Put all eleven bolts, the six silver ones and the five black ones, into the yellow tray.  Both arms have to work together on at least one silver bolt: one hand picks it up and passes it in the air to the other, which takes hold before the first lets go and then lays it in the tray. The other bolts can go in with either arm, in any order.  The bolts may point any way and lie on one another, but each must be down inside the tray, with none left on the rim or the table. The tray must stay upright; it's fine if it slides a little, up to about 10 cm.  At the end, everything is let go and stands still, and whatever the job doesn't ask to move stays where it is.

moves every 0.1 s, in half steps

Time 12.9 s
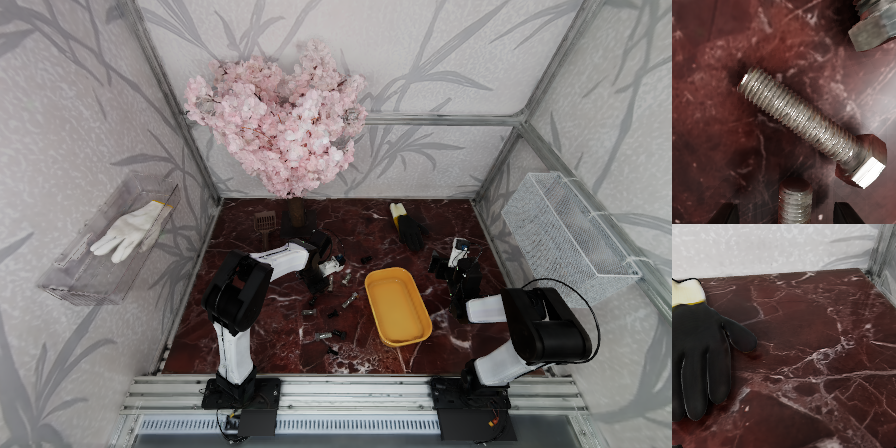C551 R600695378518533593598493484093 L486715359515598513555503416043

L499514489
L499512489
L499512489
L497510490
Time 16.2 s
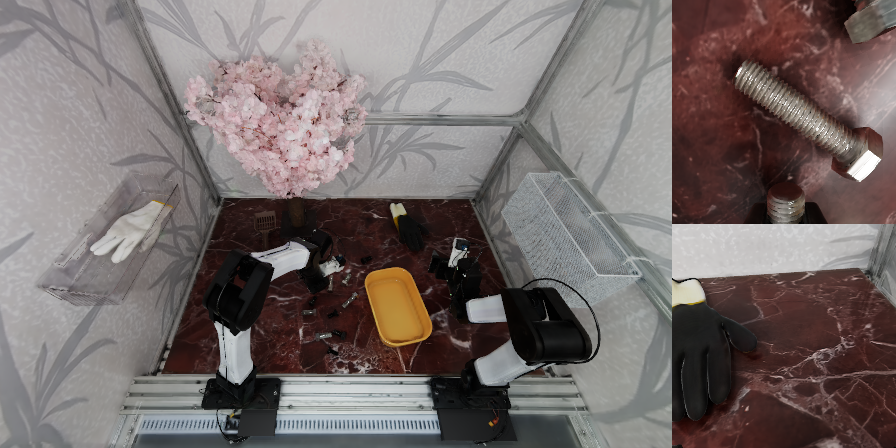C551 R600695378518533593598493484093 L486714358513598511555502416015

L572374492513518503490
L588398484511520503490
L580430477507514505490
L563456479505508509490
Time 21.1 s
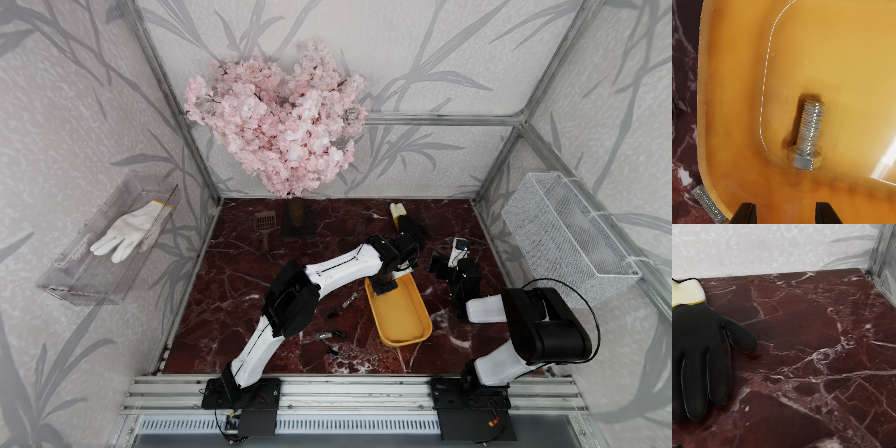C551 R600695378518533593598493484093 L533694354510596527538521410027

L385432483488452490500
L400462480489458492500
L408482478489462492513
L414482481490462489513
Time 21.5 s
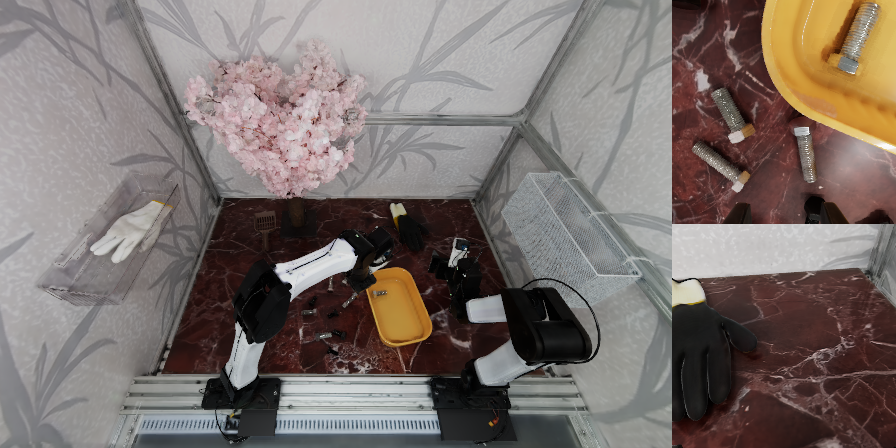C551 R600695378518533593598493484093 L515691351505597523556517419035

L419478487493464486508
L421480491496462484500
L421486491498462483500
L423492490497464486500
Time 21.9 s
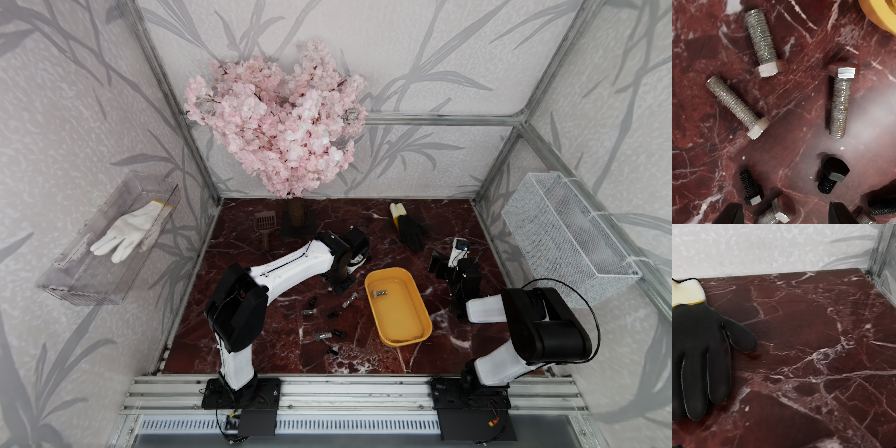C551 R600695378518533593598493484093 L500691349503598521569513429039

L426502491497464486500
L431510493497464486500
L437516492497466486500
L460508496500474487500
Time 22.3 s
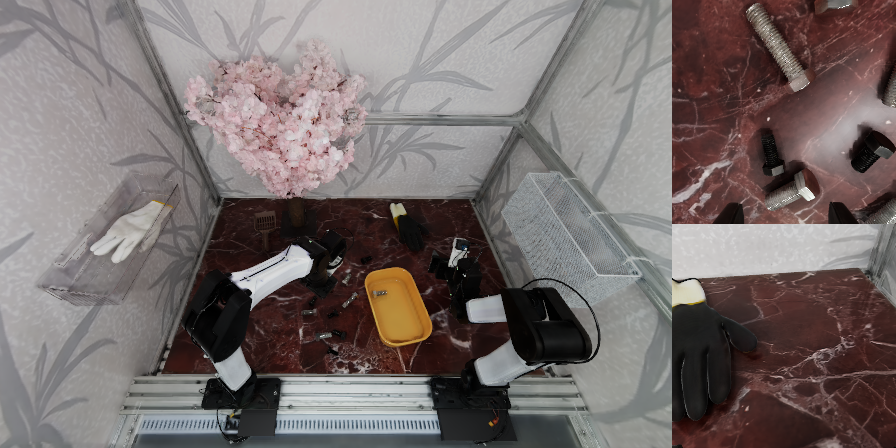C551 R600695378518533593598493484093 L487696346501598518580510441039

L479510499502478486500
L492512502502480486500
L494516501500482487500
L492512502501482488500
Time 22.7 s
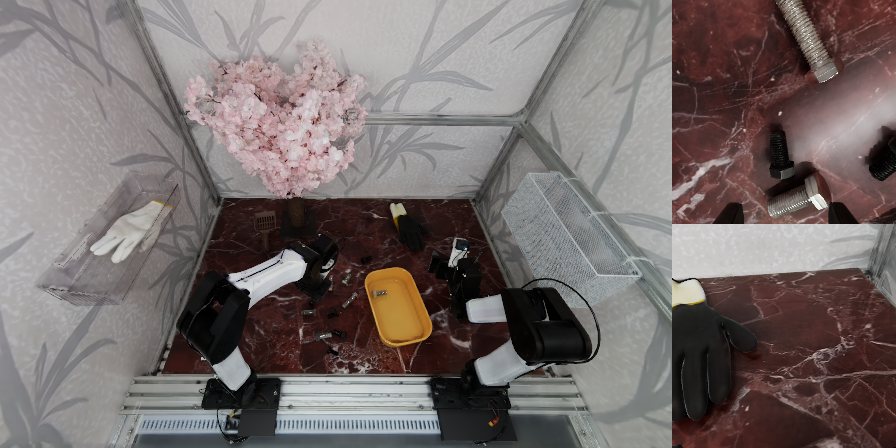C551 R600695378518533593598493484093 L483701346502598518585508447039

L495508503502484490500
L496504502502486490500
L498502501502486490500
L496502502500486491500
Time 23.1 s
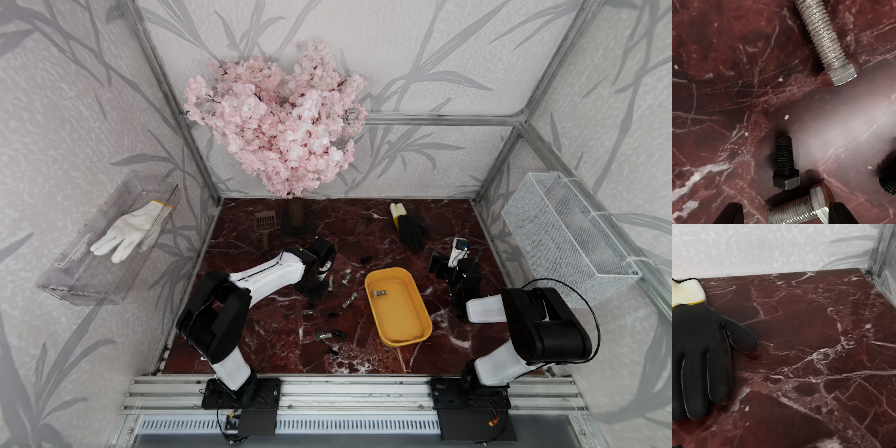C551 R600695378518533593598493484093 L482704345503598518587506451039

L496504502500486491500
L496502502500488491500
L499500498499490494500
L501496497499492494500
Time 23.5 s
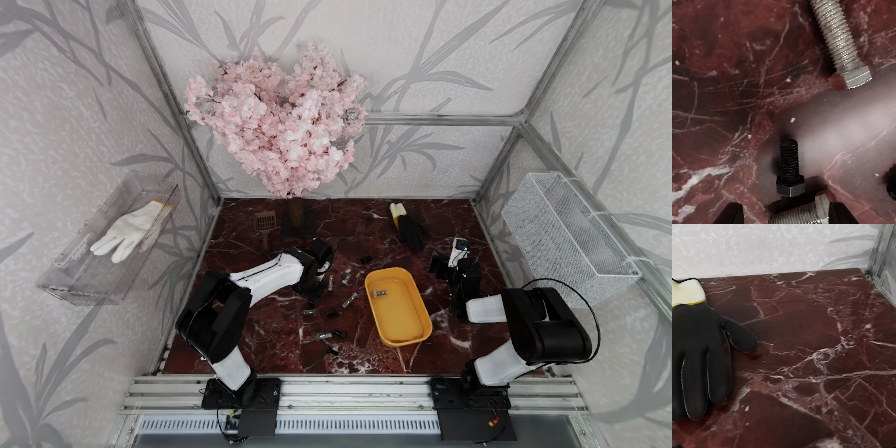C551 R600695378518533593598493484093 L481705346503598518589506454039

L502492499499494494500
L501492497499494494500
L501492497500494496500
L501492497500494496500
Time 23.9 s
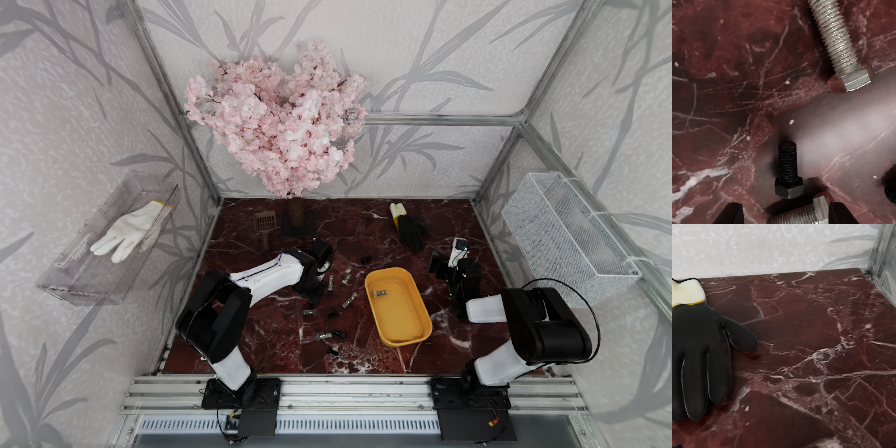C551 R600695378518533593598493484093 L482706346504598518589505455039

L499492498500494496500
L499492498
L500492500
L502494499
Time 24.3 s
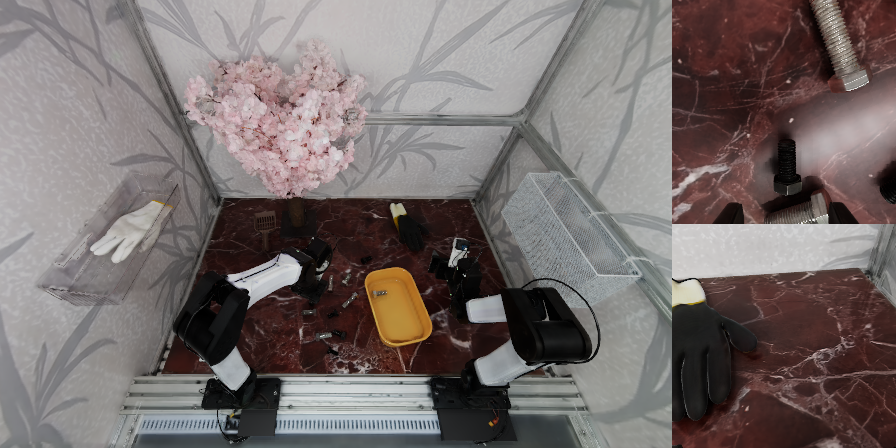C551 R600695378518533593598493484093 L481705346505598519590503457039

hold
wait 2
L500520500
L501536502498500501500
L502546504
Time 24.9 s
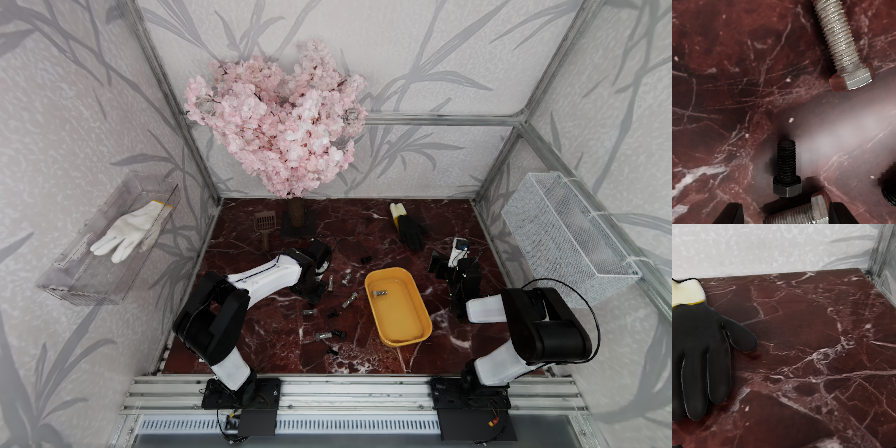C551 R600695378518533593598493484093 L481706345505598519590503457039

L504548507
L505548509
L505544509
L505538509
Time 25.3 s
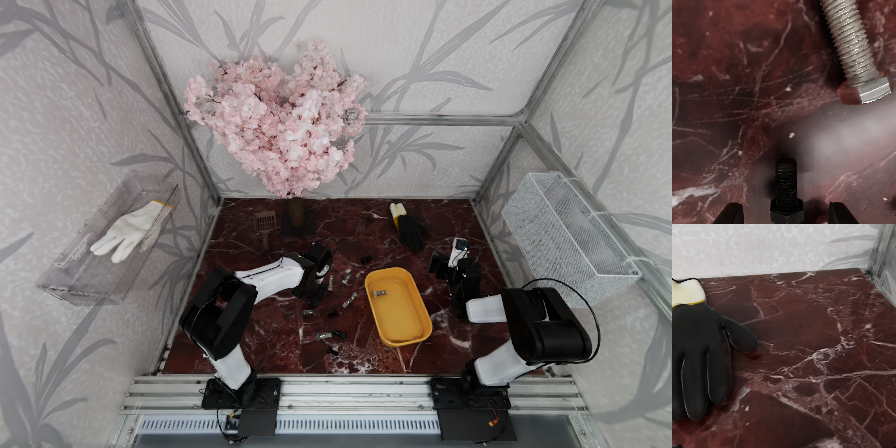C551 R600695378518533593598493484093 L482711346505598518590503457039

L505536509
L503532505
L503530505
L503530505
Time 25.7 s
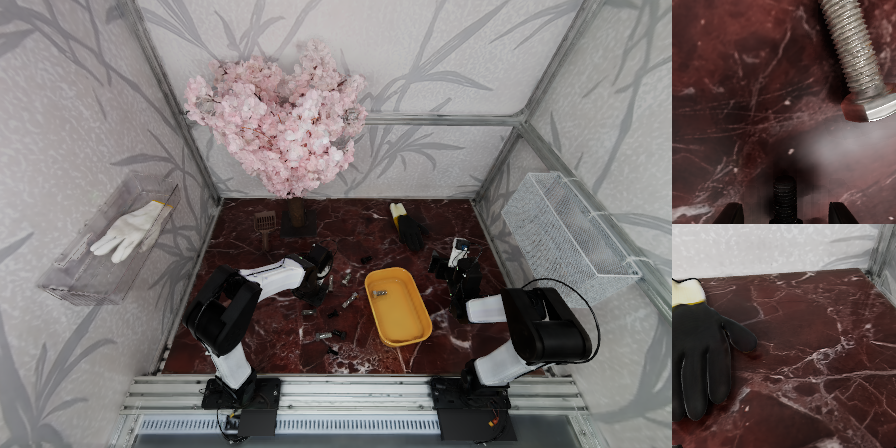C551 R600695378518533593598493484093 L482714346506598519590503457039

L503526505
L503524505
L502520504
L500518504
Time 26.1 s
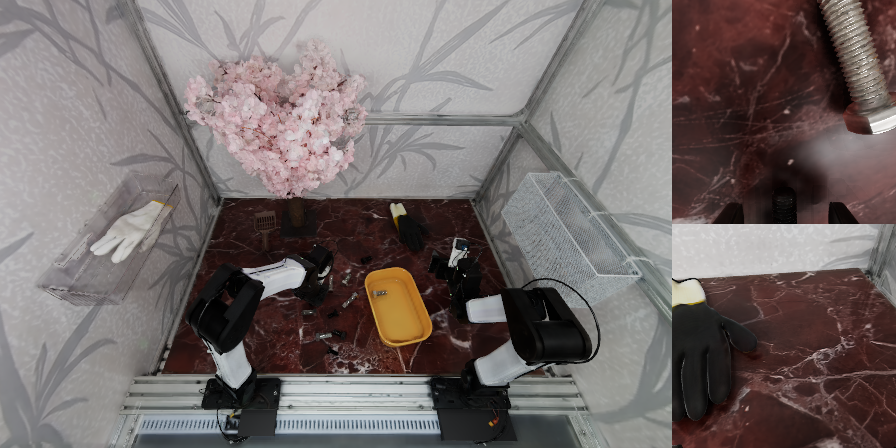C551 R600695378518533593598493484093 L483715347506598519590503457039

L499516503
L501516502
L499516503
L499516503
L501514502
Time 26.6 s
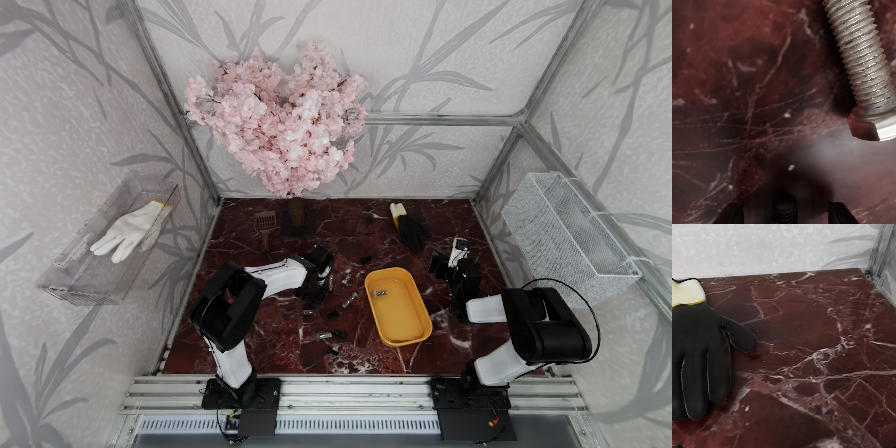C551 R600695378518533593598493484093 L482716347505598518590503457039

L501506502
hold
L502498504500498500487
L501498502500498500487
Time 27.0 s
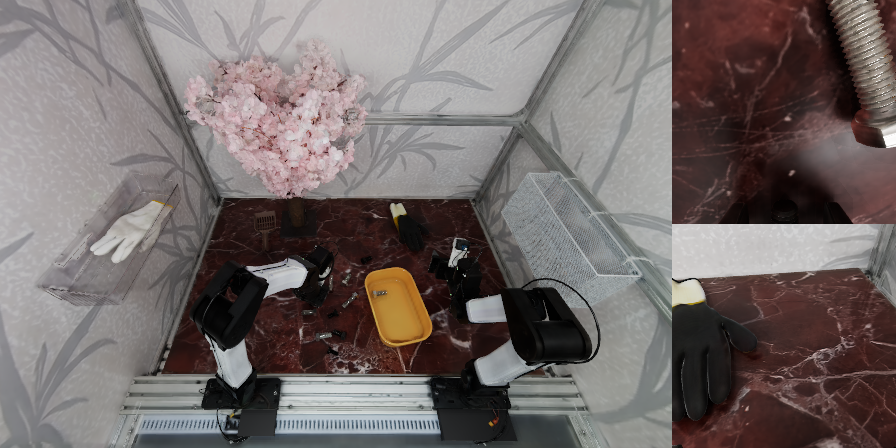C551 R600695378518533593598493484093 L482717347505598518590503457031

L501498502500498500492
hold
hold
hold
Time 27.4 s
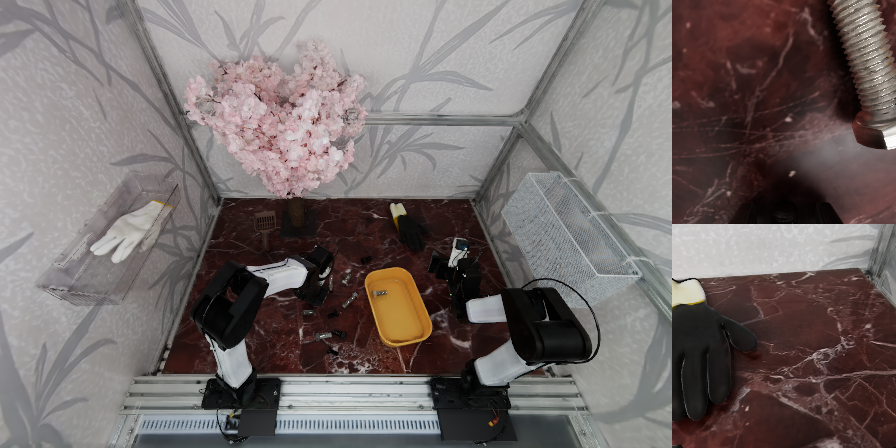C551 R600695378518533593598493484093 L483717347505598518591503458027

L501498502500500500473
L500500500500500500473
L497502499498500501490
L499502498498500501490
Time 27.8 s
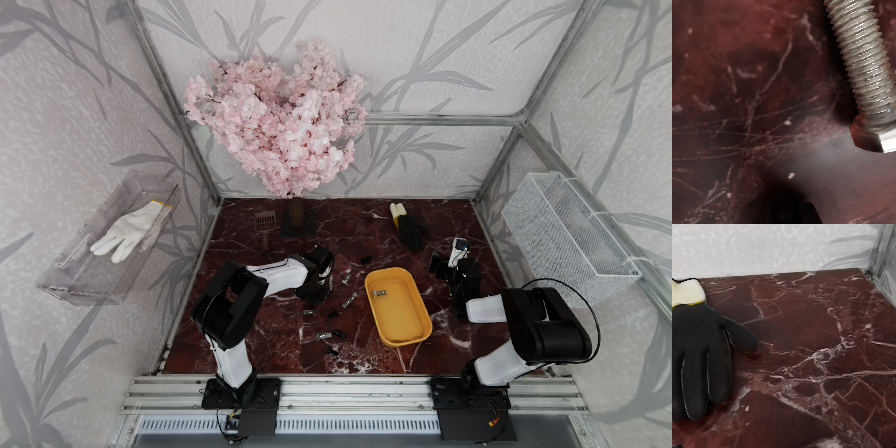C551 R600695378518533593598493484093 L483717347505598518591503458011

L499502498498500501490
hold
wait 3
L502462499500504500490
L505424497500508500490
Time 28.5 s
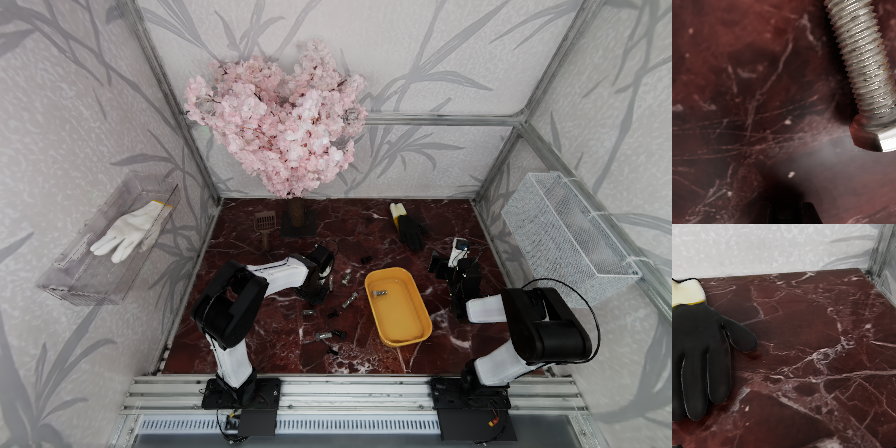C551 R600695378518533593598493484093 L483717347505598517591503458011

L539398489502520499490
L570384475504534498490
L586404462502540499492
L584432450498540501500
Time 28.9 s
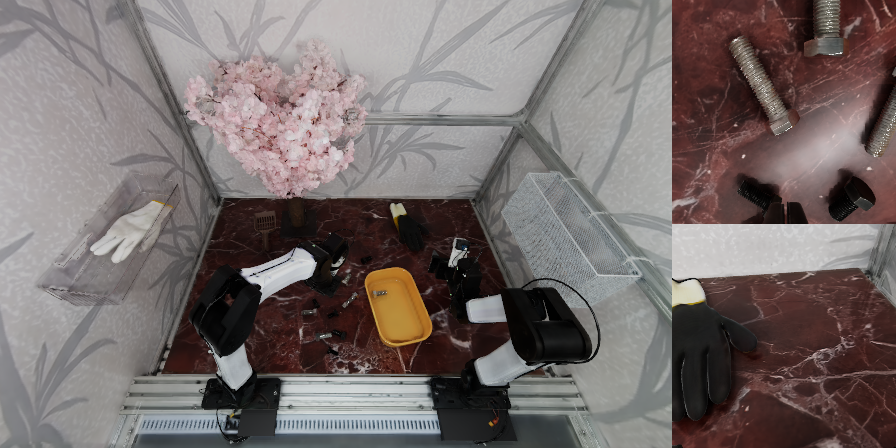C551 R600695378518533593598493484093 L495700348509598519585503447000

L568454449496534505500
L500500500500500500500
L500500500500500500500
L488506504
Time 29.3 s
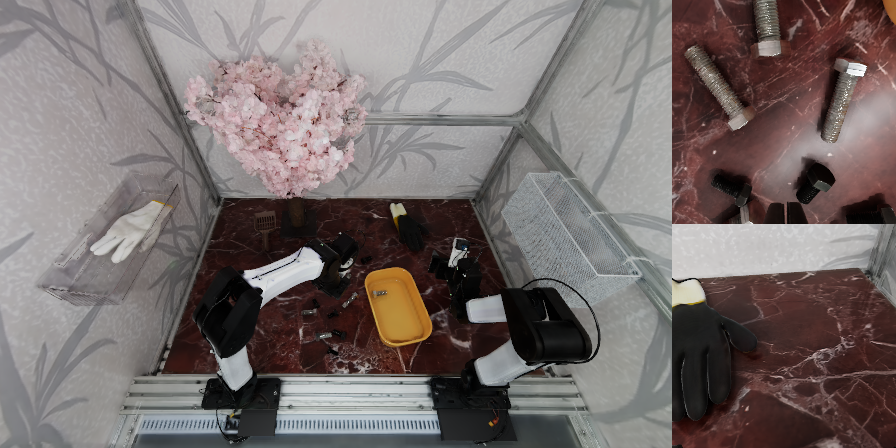C551 R600695378518533593598493484093 L498697346510598518582502443000

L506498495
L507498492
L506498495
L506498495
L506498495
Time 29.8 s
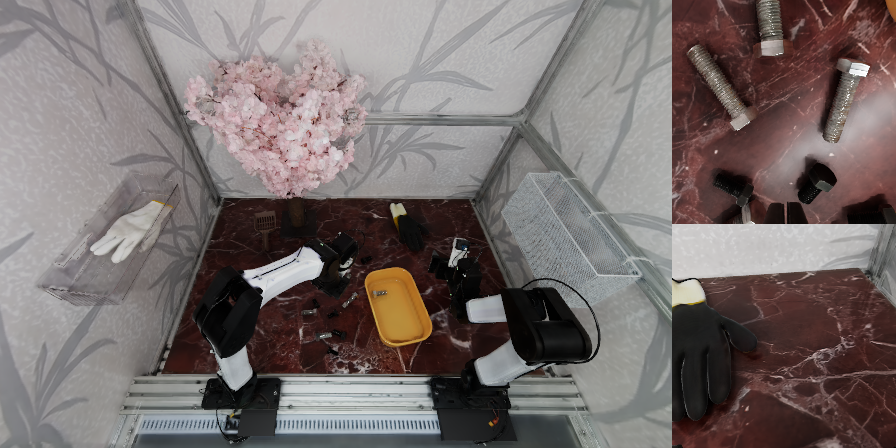C551 R600695378518533593598493484093 L499697345510598517582502442000

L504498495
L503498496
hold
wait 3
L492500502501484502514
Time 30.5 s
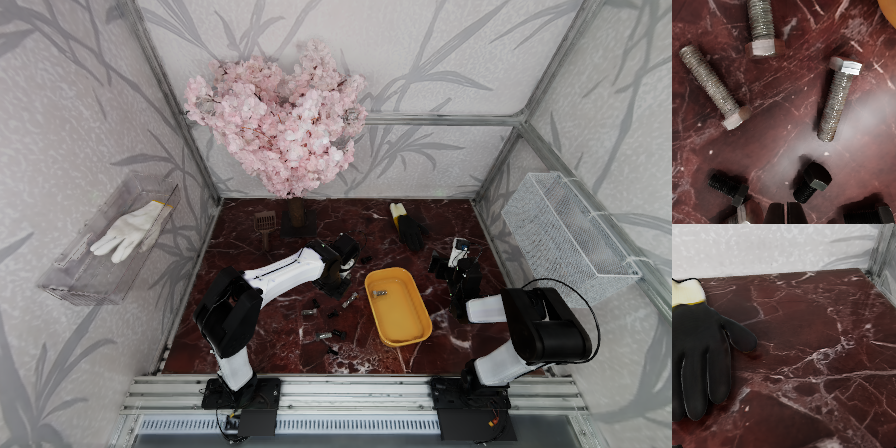C551 R600695378518533593598493484093 L499697345510598517581502442001

L487502500500468504506
L480506501501454506500
L477508498499448507500
L474512498499444507500
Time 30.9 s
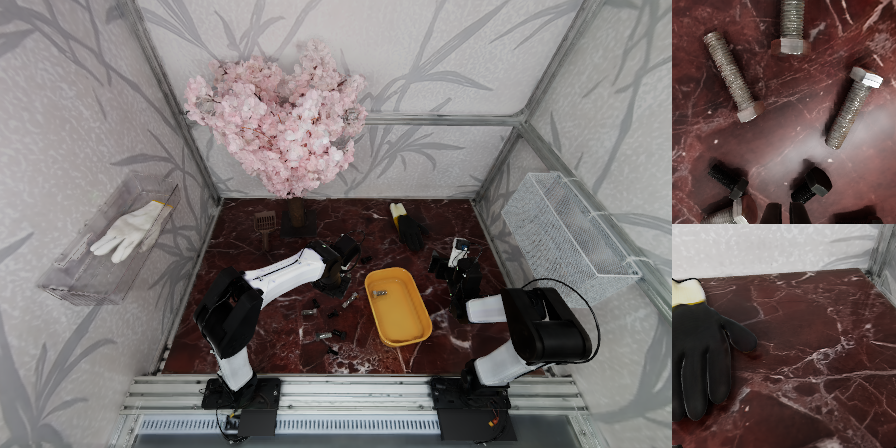C551 R600695378518533593598493484093 L498697345506598520591503458003

L471514497497442508500
L470516495497440511537
L470520493495440512537
L469522496495440512521
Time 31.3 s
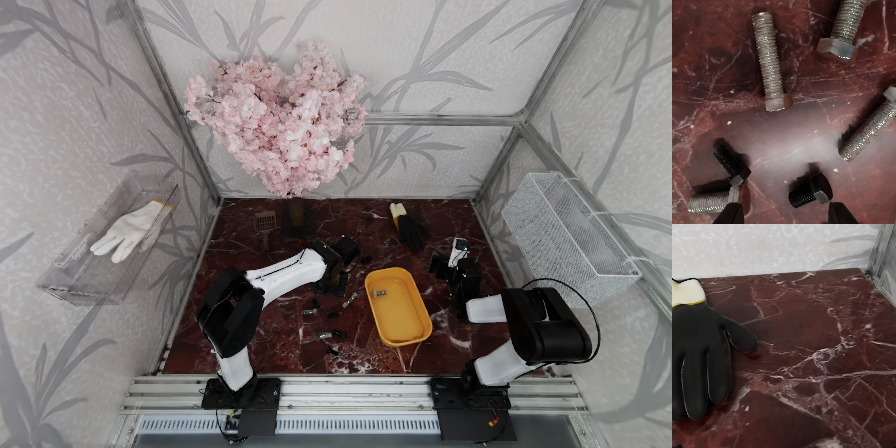C551 R600695378518533593598493484093 L496698344498598520598505484039

L470520498497440511500
L470516499497440511500
L473514500499440512500
L473512500497438513500
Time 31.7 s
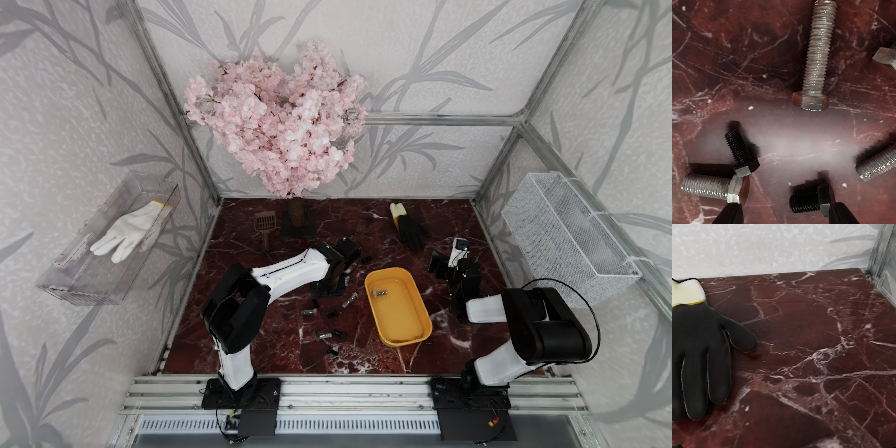C551 R600695378518533593598493484093 L493701343490598517599509510039

L471512501499438512500
L476508501498454510500
L474508498498456510500
L474510498497454511500
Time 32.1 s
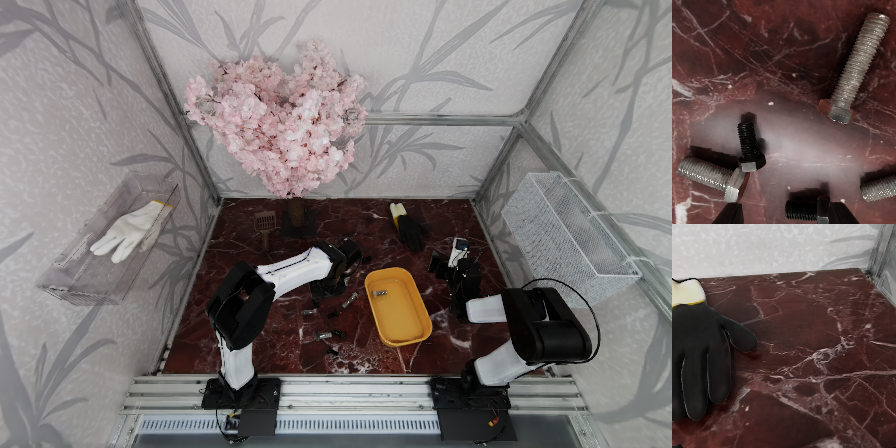C551 R600695378518533593598493484093 L492702342484598514594511532039

L475508499497462511500
L473510500497458511500
L469510500497452513500
L471508501497460513500
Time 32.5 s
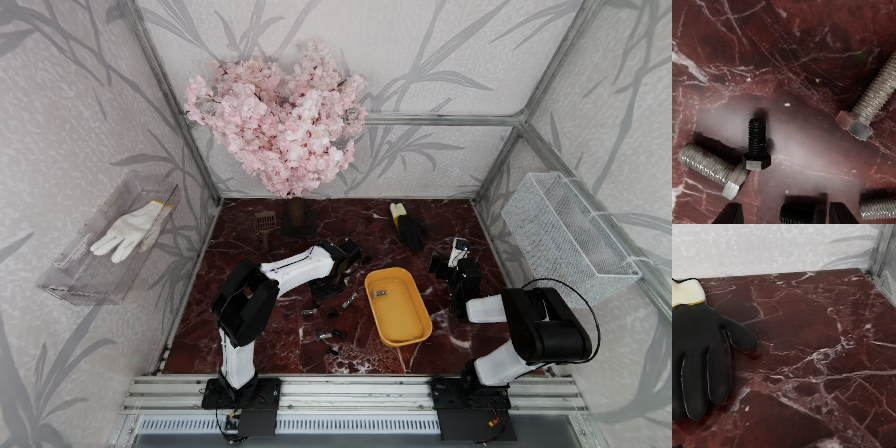C551 R600695378518533593598493484093 L492703341481598510588512547039

L475508499497472511500
L477504498496484509500
L479502499497490508500
L479502499497492508500
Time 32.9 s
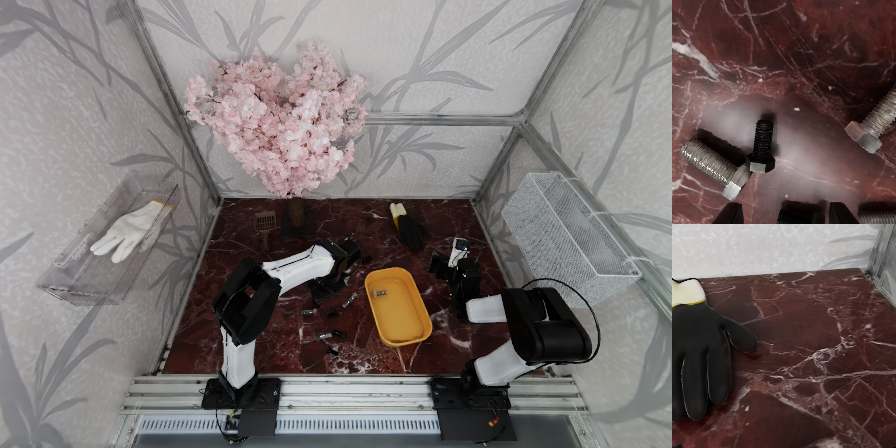C551 R600695378518533593598493484093 L491703341479597509582513555039

L482502500497494508500
L484502499496496506500
L488502499496498506500
L493502499
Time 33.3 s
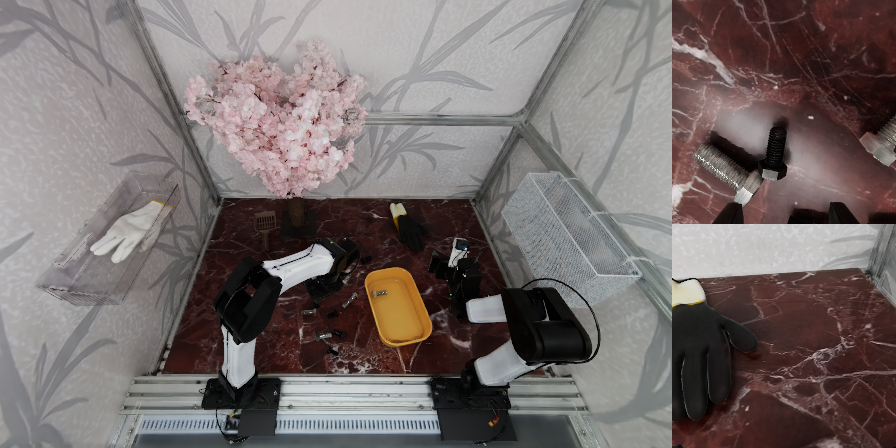C551 R600695378518533593598493484093 L489703341476597507581516557039

hold
hold
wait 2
L497508499500508500500
L492516497499518498500
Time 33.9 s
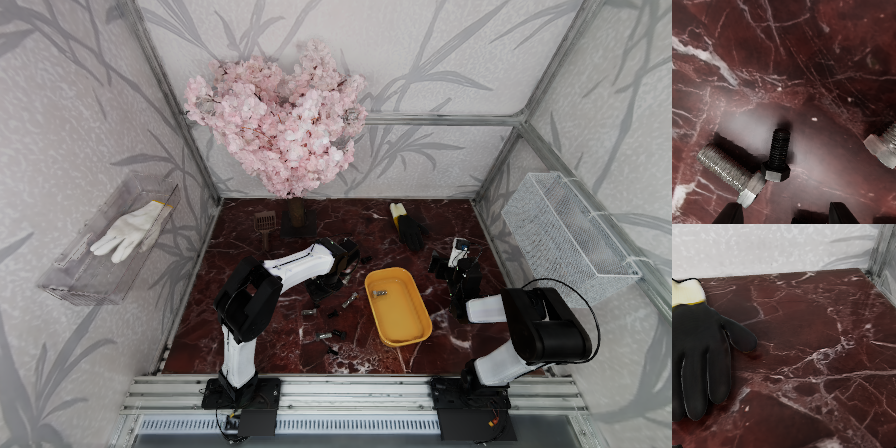C551 R600695378518533593598493484093 L489704341475597506581517556039

L487524496499526498500
L484528495499530498500
L490526503503524496500
L498522510506518495500
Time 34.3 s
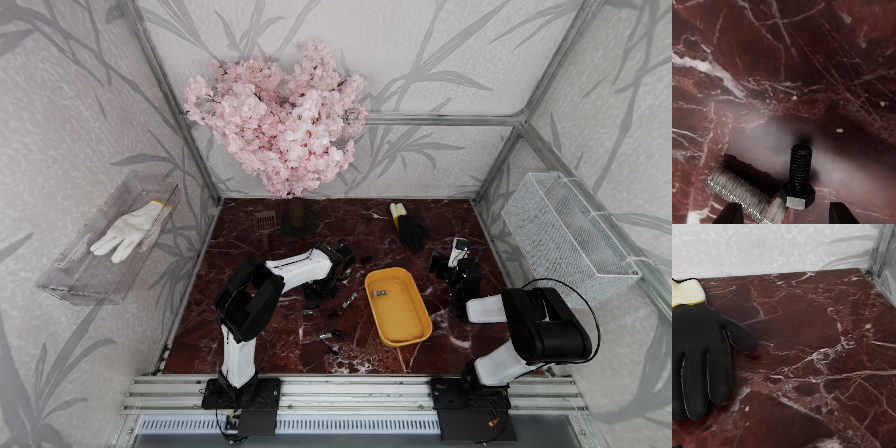C551 R600695378518533593598493484093 L485709340473596505586521547039

L500522513508512494500
L501522511508508494500
L500522509506506495500
L500520509504506495500
